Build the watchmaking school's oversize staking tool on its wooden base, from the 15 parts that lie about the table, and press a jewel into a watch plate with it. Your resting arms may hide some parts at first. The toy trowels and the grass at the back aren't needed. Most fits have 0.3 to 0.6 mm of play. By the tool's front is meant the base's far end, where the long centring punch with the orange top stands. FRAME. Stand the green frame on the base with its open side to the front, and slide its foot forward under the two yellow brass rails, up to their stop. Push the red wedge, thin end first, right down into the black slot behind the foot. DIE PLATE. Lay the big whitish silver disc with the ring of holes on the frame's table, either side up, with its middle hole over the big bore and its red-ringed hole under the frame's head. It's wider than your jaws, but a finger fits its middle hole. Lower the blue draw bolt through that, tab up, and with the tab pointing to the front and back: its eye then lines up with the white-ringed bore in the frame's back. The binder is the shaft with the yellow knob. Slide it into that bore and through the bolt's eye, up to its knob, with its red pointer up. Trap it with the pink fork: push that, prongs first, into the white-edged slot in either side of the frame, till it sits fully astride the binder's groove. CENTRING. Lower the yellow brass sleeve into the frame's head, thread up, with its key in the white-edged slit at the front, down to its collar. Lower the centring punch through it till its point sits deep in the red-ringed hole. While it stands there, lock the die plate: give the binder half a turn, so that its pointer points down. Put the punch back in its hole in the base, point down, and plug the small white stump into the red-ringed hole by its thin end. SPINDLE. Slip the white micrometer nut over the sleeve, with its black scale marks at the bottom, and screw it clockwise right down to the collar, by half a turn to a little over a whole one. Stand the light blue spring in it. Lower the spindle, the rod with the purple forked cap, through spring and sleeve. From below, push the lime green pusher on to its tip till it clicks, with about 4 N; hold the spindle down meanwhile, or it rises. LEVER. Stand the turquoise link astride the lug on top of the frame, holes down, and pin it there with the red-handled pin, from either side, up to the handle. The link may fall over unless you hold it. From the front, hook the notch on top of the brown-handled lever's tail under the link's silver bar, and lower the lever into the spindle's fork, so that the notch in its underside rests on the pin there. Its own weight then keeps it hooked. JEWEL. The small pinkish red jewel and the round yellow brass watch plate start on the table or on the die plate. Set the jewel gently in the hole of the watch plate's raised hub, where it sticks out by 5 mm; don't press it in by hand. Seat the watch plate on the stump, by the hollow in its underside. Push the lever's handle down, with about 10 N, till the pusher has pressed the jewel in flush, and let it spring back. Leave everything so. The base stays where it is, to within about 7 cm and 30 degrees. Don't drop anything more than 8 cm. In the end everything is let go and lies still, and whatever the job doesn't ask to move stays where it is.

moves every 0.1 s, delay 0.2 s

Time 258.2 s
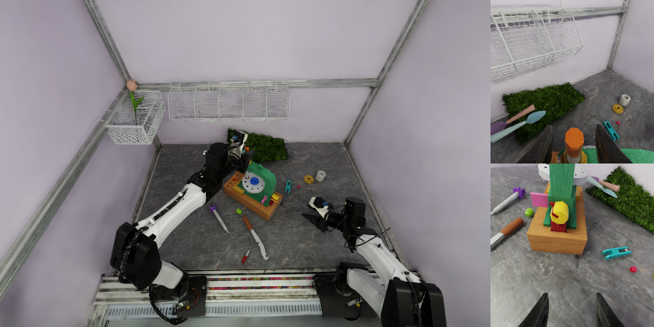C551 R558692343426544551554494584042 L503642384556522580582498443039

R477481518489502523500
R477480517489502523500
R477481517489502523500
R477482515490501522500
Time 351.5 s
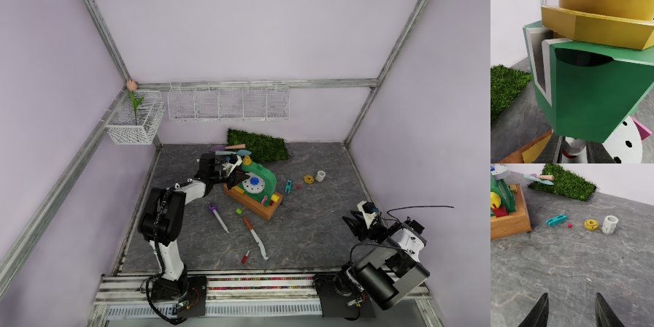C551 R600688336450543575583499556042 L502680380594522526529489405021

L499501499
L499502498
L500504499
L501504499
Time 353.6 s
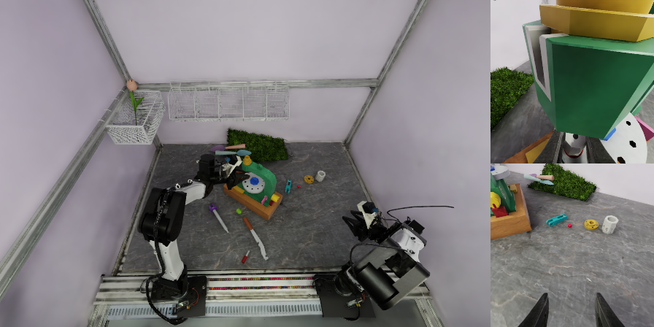C551 R600688336450543575583499556042 L502680380594520527529491405021

L500506499
L500500500500500500500
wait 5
L501499499
L501499498499501501500
L501499497
L500498497498500501500
L500498497
L500498497
L500498497
L500498497
L500498497
L500498497
L501498498
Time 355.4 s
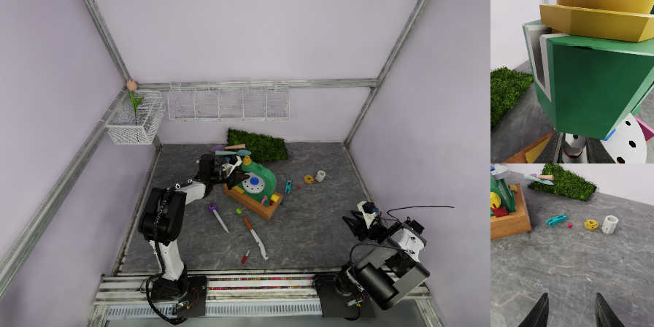C551 R600688336450543575583499556042 L502681380594521527529490405021

L500497499
L499496499
L500494498
L500494498
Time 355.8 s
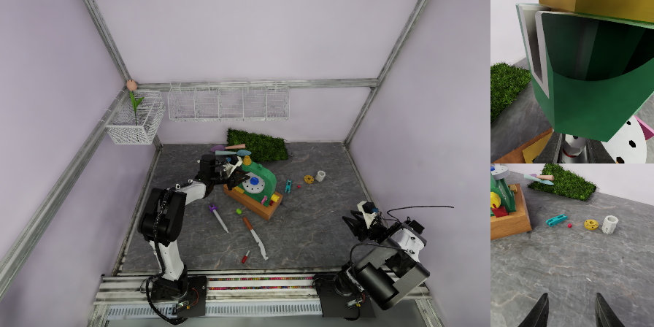C551 R600688336450543575583499556042 L502682380593523527530489405021

L501494498
L501494498
L501494498
L501495499
L501495499
L501495500
L501496500
L501496500
L502497500
L502498500
L502498500
L501498500
hold
hold
L501498500
L501498500
L501498500
L501498500
L501498500
L501498500
L502499500
L501499500
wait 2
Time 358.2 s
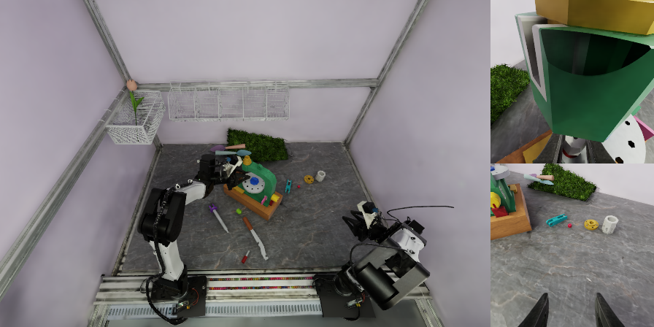C551 R600688336450543575583499556042 L502681380594521527529490405021

L500503502
L499504504499498502500
L499504505499497502500
L499504505499497502500
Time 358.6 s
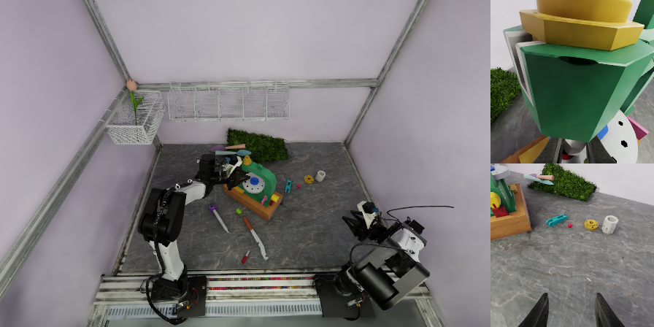C551 R600688336450543575583499556042 L503680379595520524526489404021

L499503506500497502500
L499503506500497501500
L499503505
L499503503
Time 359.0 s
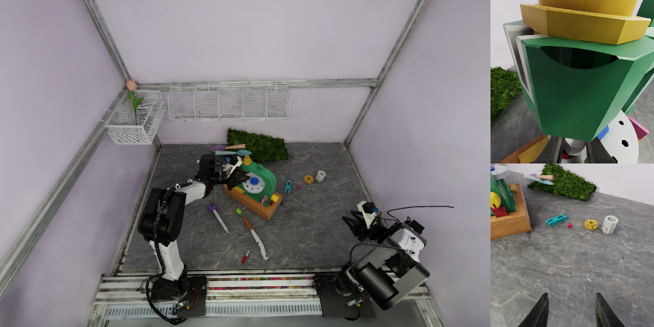C551 R600688336450543575583499556042 L503680379595521525527489404021

L499502502
L499502502
L499502502
L499502501
L499502501
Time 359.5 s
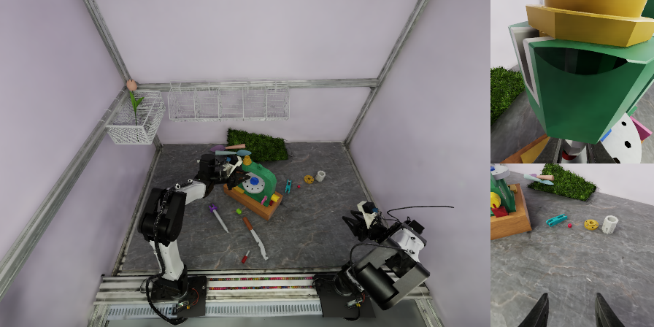C551 R600688336450543575583499556042 L503680379595521525528490404021

L499502500
L499502500
L500502500
L500502500
L498502500
L497502501
L498503501
L499503500
L499503500
L499503500
L499504500
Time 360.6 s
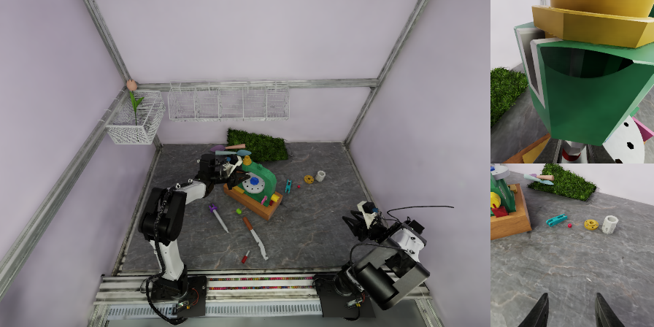C551 R600688336450543575583499556042 L503680380594520526528490405021

L499504500
L498505500
L498505499
L498506499
L498506499
L498506499
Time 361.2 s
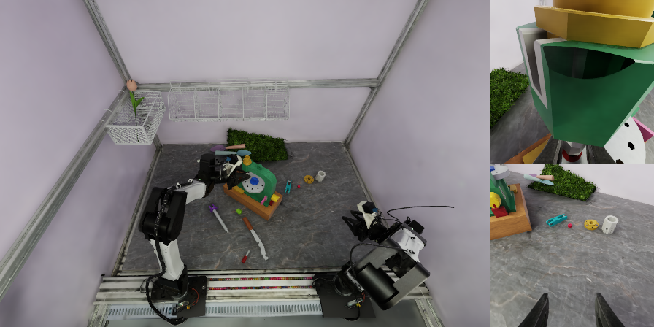C551 R600688336450543575583499556042 L503680380595520525527490404021

L499506499
L498506499
L498506499
L498506499
L499506499
L499506499
L499505499
L499505499
L498505499
L498506499
L498505499
L498505499
L498505499
L498505499
L497505498
L497505498
L497505498
L497505498
L497505498
L497505498
L497505498
L497505498
L497505498
L497505498
L497505498
L497505498
L497505498
L497505498
L497505498
L497505498
L496505498
L496505498
L496505498
L496504498
L497504497
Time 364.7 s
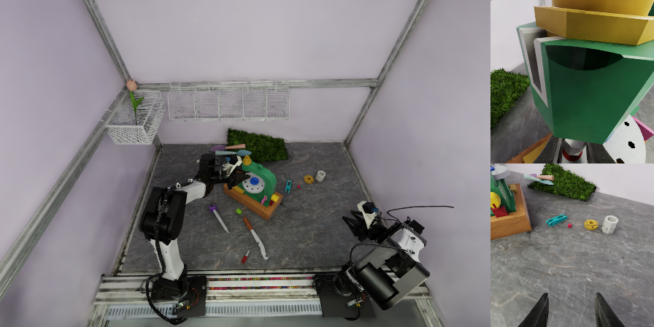C551 R600688336450543575583499556042 L502680380595519525527491404021

L497503497
L497500498
L497496498
L497496498
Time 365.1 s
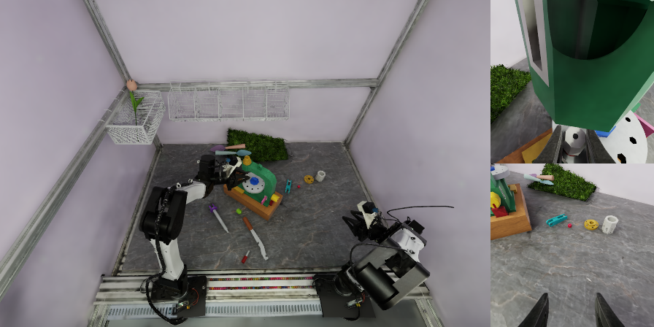C551 R600688336450543575583499556042 L502682380595521525528490404021

L497496498
L497496498
L497496498
L497496498
L497496498
L497496498
L497496498
L497496498
L497496498500500500518
L497496498500500500518
L499493498500500500510
L502492497
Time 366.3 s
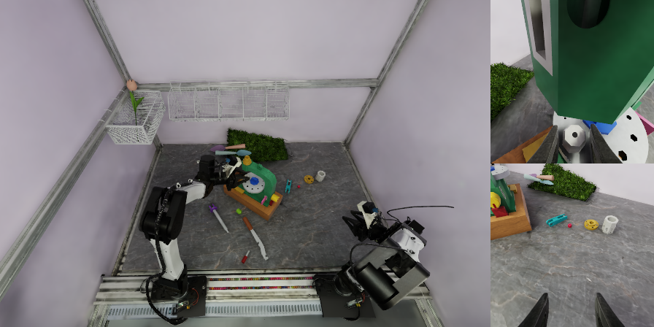C551 R600688336450543575583499556042 L501683380594522526529489405038

L503492496
L503492496
L503492496
L503492496
L503492496
L503492496
L503492496
L503492496
L503492496
L503492496
R504501510501501499500 L502492495
R508501520502501498500 L500491494501502499500
R509503532502501498500 L495490491500503499500
R511505538502501498500 L491489488500503500500
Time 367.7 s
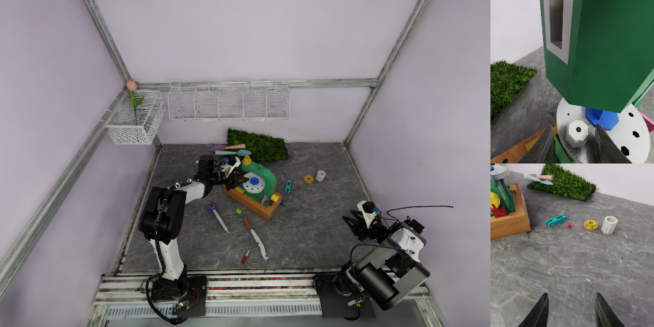C551 R600687339449542575582497557042 L500683380594522526530488405038

R511508543501501499506 L483485485500503500500
R513509547502502499506 L478481483502504499500
R512508550502502498507 L474477482503502499500
R513505552503502498500 L474473482505501499500
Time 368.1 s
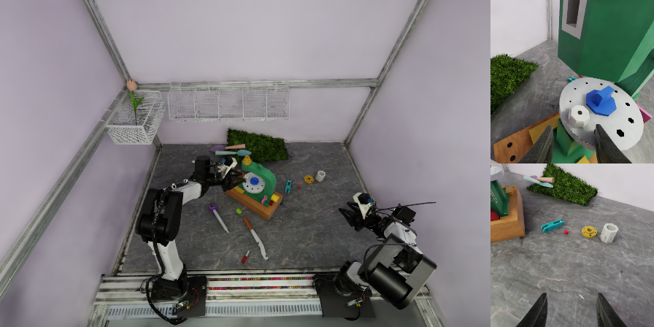C551 R599691351445542572580500560049 L492685378592527528533482407038

R514500546504502497500 L482465484508502498500
R516498548505502496500 L483460482511499499500
R514498549505501497500 L480462478511495500500
R511500547504501497500 L480466477510493501500
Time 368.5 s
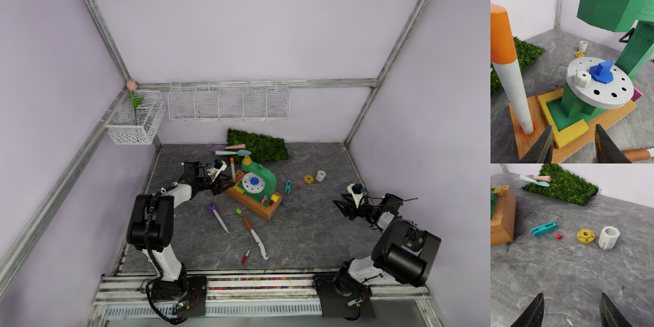C551 R600694361443541571579501562051 L483685375590530532539479410038

R510502547504500498508 L478467478510491502500
R510502546504500498508 L478470477509490503500
R510503547504500498500 L477473475508489503500
R509504546503500498500 L476474473507489503500
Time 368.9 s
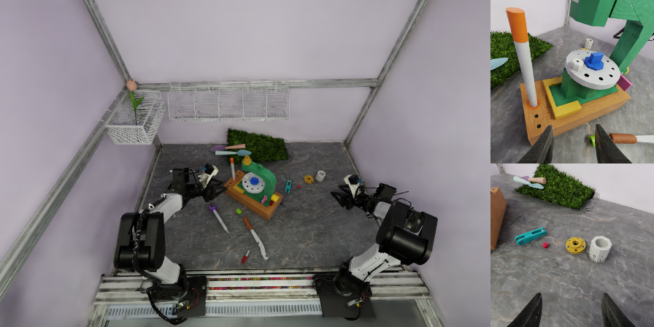C551 R601697374441540570577502564059 L474684366584535542550480416038

R508504546503499497500 L476475472507489504500
R509504545503499497500 L477476472507489504500
R507509541503499498505 L478477470507490504500
R505513536503498498505 L478479469507491504500
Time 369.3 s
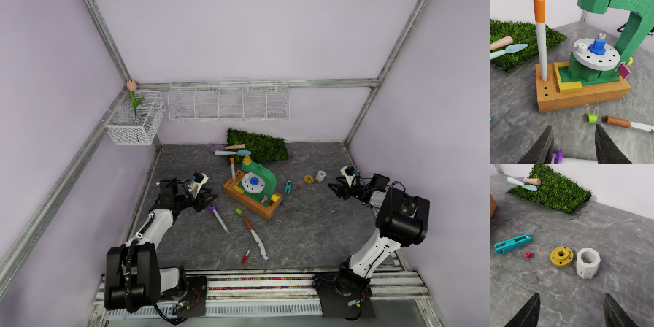C551 R602699389438540568574501567060 L463682355573540556566482427038

R503516531503498499500 L480480470506492504500
R503509522503499498500 L480480469506491505500
R503502514503500498500 L481481470506492505500
R503496509504500498500 L483482473507493505500
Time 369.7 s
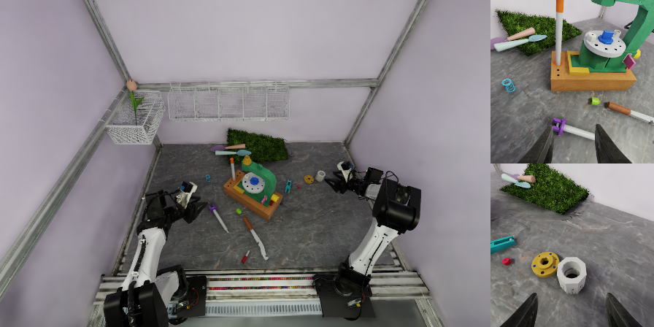C551 R602705396436540566572502569063 L455680346563543565576485436038

R503496509504501498500 L492484481506497503500
R503497508503501498500 L495484485507499503500
R503497508503501498500 L496481488508500503500
R503498507 L495478490510499503500
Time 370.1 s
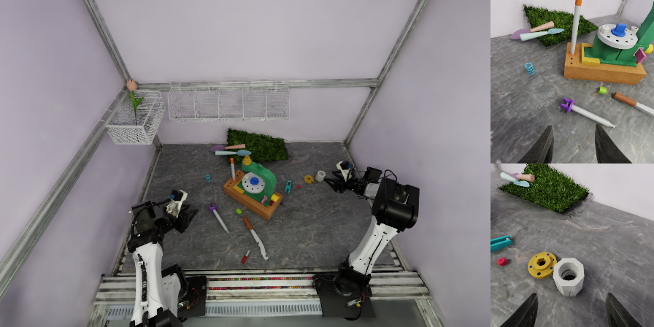C551 R602704396436539566572501569063 L448680339553547571583488446038

R502500505 L499475492511501503500
R502502502 L501473495512503503500
R501502501 L504473498513504503500
L503471501514504503500
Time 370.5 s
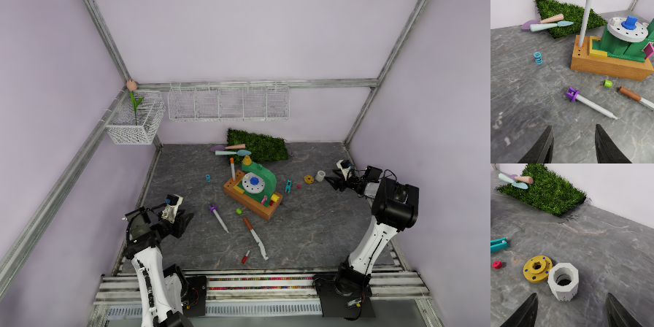C551 R602703398437539567572498569063 L444681335546549574587488453038

L502468503515504504500
L500468504515503504500
L500467505515503505500
L502466505515504505500
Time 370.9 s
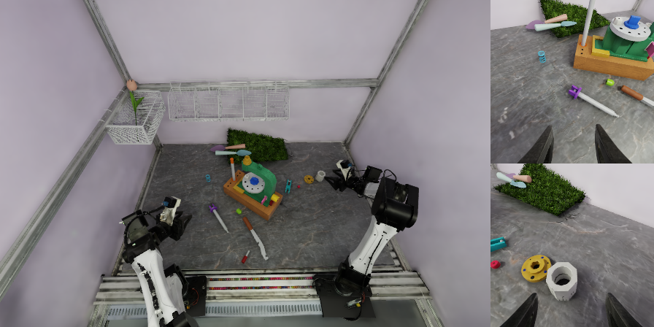C551 R603704398437539567573498569063 L442681334544549575589489455038

L505467505515505504500
L506467506514505504500
L506467506514506504500
L506468506514506504500
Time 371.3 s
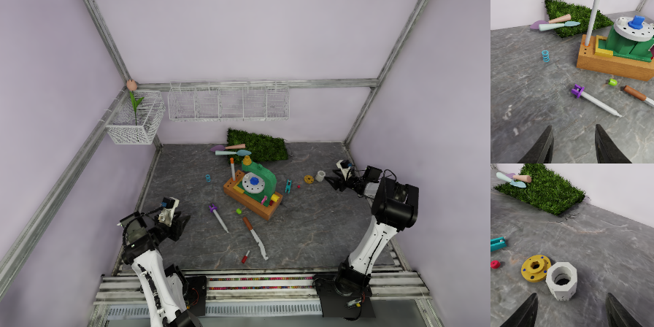C551 R603704398437539567573498569063 L441681334543549576589490456038

L506468506514506504500
L505472506513505504500
L504481505509504503500
L502490504505502501500
